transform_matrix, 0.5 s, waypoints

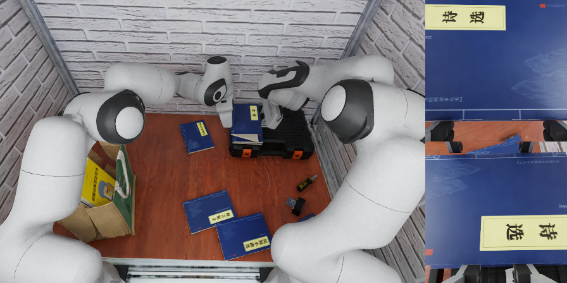R 626 -272 154, 0 34 -94, 100 -1 0, 28. L 622 -123 155, -2 -23 -97, -100 1 1, 78. Camera -115 -40 891, 63 -1 -78, 1 -100 3
right matrix: 0.011 1.000 0.003 0.626 0.942 -0.011 0.335 -0.272 0.335 -0.001 -0.942 0.154; gripper: 0.028
left matrix: -0.009 -1.000 -0.015 0.622 -0.974 0.013 -0.225 -0.123 0.225 0.013 -0.974 0.155; gripper: 0.078

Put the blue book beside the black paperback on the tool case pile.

right matrix: 0.003 1.000 -0.001 0.629 0.923 -0.002 0.385 -0.258 0.385 -0.002 -0.923 0.160; gripper: 0.030
left matrix: -0.021 -1.000 0.008 0.622 -0.972 0.018 -0.234 -0.157 0.233 -0.013 -0.972 0.158
